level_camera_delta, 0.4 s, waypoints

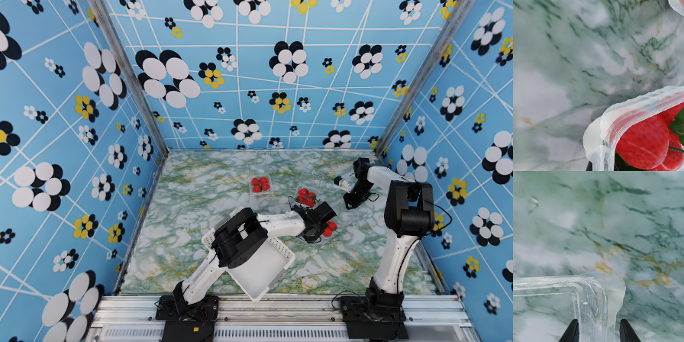R 412 865 508, 1 100 1, 82 -1 58, 30. L 240 860 387, 40 87 28, 71 -49 50, 6. Camera 885, -1 77 63, 100 1 0

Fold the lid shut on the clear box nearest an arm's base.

R500502500500500500489 L500500500500500500495
